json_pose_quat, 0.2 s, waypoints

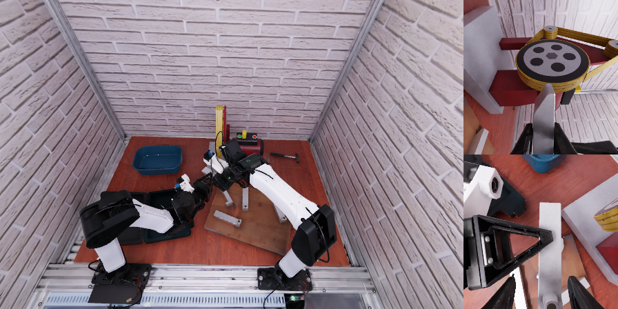R 308 -45 216, 33 43 -84, 83 -56 4, 52. L 337 -3 181, 92 -38 0, -1 -1 100, 19. Camera -132 -80 887, 65 -1 -76, 2 -100 3
{"right": {"position": [0.308, -0.045, 0.216], "rotation": [0.117, -0.844, -0.457, -0.257], "gripper": 0.052}, "left": {"position": [0.337, -0.003, 0.181], "rotation": [0.587, 0.589, 0.389, 0.397], "gripper": 0.019}}

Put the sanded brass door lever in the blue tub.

{"right": {"position": [0.304, -0.054, 0.219], "rotation": [0.116, -0.848, -0.450, -0.254]}, "left": {"position": [0.335, -0.004, 0.193], "rotation": [0.600, 0.576, 0.390, 0.396], "gripper": 0.000}}
